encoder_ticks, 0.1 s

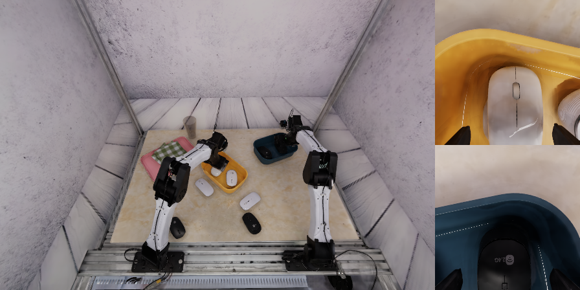R joints -2 145 127 -44 -4 -11, 604 -329 54, 48 2 -87, 13 -99 5, 78. L joints -27 128 101 -44 1 3, 449 63 52, 28 -18 -94, -53 -85 0, 73. Camera -124 63 885, 65 0 -76, -1 -100 -1
2022,3694,3492,1548,2002,1926,78,1737,3507,3201,1547,2065,2087,73

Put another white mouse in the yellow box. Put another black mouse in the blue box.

2027,3631,3523,1446,2007,1929,86,1735,3481,3281,1430,2056,2078,72
